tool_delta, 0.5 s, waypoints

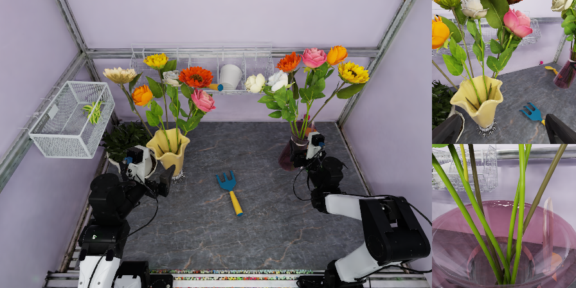R 309 677 579, -20 -3 98, 98 0 20, 63. L -167 564 400, 40 15 90, 91 -1 -40, 89. Camera 889, 0 77 64, 100 0 0

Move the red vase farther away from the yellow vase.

R467497495502502499459 L500500500500500500501
